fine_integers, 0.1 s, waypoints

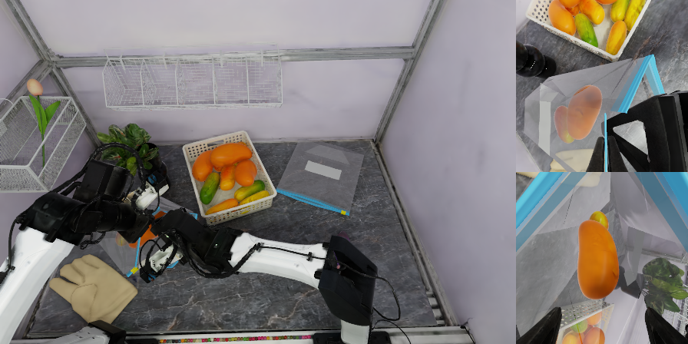R 241 172 192, 50 68 -54, 32 44 84, 81. L 247 198 261, 46 -22 -86, -66 -74 -17, 1. Camera -121 -60 875, 63 -1 -77, -3 -100 -1
24085,17186,19194,7836,23990,13027,8128,24654,19837,26091,27778,-11316,8281,122

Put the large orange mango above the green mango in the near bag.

23458,16389,18572,7552,24224,12814,8284,24618,19809,26091,27849,-11315,8364,0
